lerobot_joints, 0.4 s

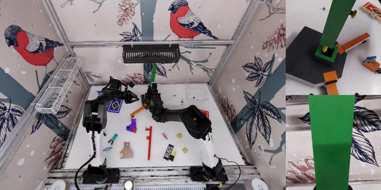R joints 42 126 77 56 40 -1, 508 0 217, 100 3 8, 4 -100 -7, 24. L joints -6 125 95 -30 58 38, 479 108 132, 18 -87 -47, -91 -33 26, 36. Camera -126 65 876, 65 -1 -76, -2 -100 -1
{"right_j1.pos": 41.7, "right_j2.pos": 126.4, "right_j3.pos": 77.1, "right_j4.pos": 55.6, "right_j5.pos": 39.9, "right_j6.pos": -0.9, "right_grip.pos": 27, "left_j1.pos": -6.0, "left_j2.pos": 125.0, "left_j3.pos": 95.3, "left_j4.pos": -29.8, "left_j5.pos": 58.3, "left_j6.pos": 38.0, "left_grip.pos": 39}

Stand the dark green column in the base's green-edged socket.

{"right_j1.pos": 41.9, "right_j2.pos": 128.1, "right_j3.pos": 75.4, "right_j4.pos": 54.0, "right_j5.pos": 39.9, "right_j6.pos": -2.2, "right_grip.pos": 0, "left_j1.pos": -6.0, "left_j2.pos": 125.0, "left_j3.pos": 95.3, "left_j4.pos": -29.8, "left_j5.pos": 58.3, "left_j6.pos": 38.0, "left_grip.pos": 40}
